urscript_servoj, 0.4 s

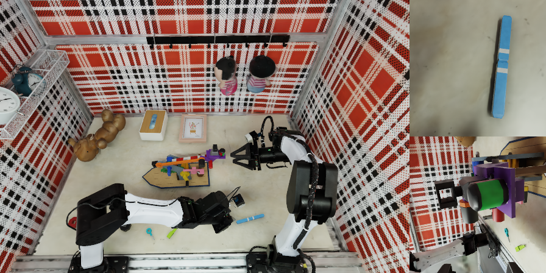R joints -6 101 73 -68 -73 -5, 323 -180 202, 9 95 -29, -5 -29 -96, 40. L joints -71 111 63 0 -2 -3, 160 -159 55, 24 -63 -74, -93 -37 1, 30. Camera -133 -64 879, 64 0 -77, -1 -100 -1
servoj([-0.1087, 1.7638, 1.2796, -1.1902, -1.2806, -0.0869]) # right
rq_move(146) # right
servoj([-1.2446, 1.9335, 1.1004, -0.0009, -0.0365, -0.0468]) # left
rq_move(174) # left

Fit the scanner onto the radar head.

servoj([-0.0642, 1.7437, 1.2577, -0.9818, -1.3013, -0.0975]) # right
servoj([-1.2519, 1.9344, 1.0776, 0.0551, 0.0432, 0.0595]) # left
rq_move(175) # left
